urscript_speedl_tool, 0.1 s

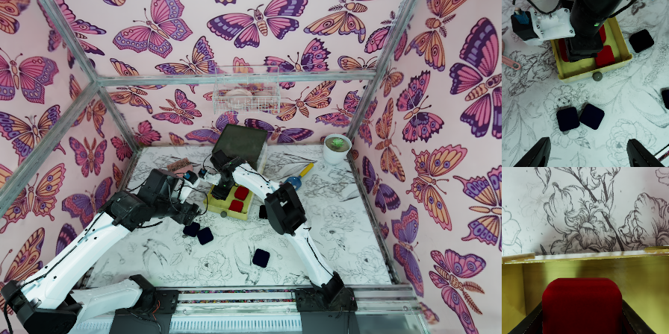R -154 833 535, -38 91 15, 33 -2 94, 60. L -214 655 365, 31 83 47, 83 0 -55, 66. Camera 895, -2 78 63, 100 2 0

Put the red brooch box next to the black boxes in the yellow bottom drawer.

speedl(in_tool([-0.021, -0.007, 0.028, 0.02, -0.03, 0.02]), a=5) # right
rq_move(108) # right
speedl(in_tool([-0.009, 0.000, 0.008, -0.01, -0.03, 0.01]), a=5) # left
rq_move(76) # left
